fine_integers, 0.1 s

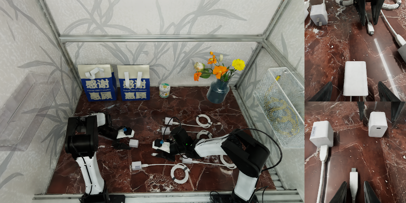R 231 50 20, 5 79 -61, 100 -6 0, 28. L 292 201 29, -12 -78 -62, -99 15 0, 71. Camera -111 84 875, 63 -1 -77, 0 -100 1
23077,4953,1954,-17345,-16341,-8464,2792,29176,20135,2869,15359,-17783,7464,7103

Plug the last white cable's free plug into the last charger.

22783,4963,1255,-17166,-16401,-8312,2794,29098,20149,2649,15349,-17815,7302,7152
